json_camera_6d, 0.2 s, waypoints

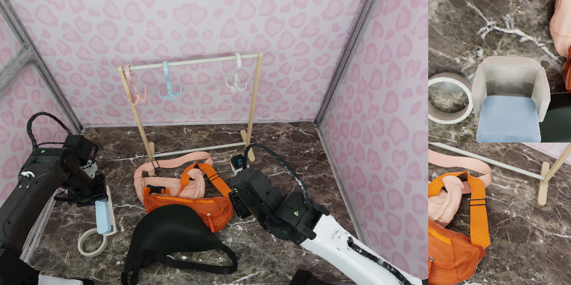R 89 129 689, -14 -11 98, 90 -43 8, 67. L -351 176 763, 7 57 82, 94 -30 13, 30. Camera 871, -1 -65 -76
{"right": {"position": [0.089, 0.129, 0.689], "rotation": [-0.414, -0.896, -0.162, 0.898, -0.431, 0.084], "gripper": 0.067}, "left": {"position": [-0.351, 0.176, 0.763], "rotation": [-0.320, -0.767, 0.556, 0.945, -0.302, 0.127], "gripper": 0.030}}

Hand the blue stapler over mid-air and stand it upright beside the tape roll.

{"right": {"position": [0.102, 0.139, 0.699], "rotation": [-0.408, -0.909, -0.087, 0.892, -0.418, 0.175], "gripper": 0.068}, "left": {"position": [-0.424, 0.222, 0.764], "rotation": [-0.074, -0.713, 0.698, 0.997, -0.027, 0.078], "gripper": 0.020}}
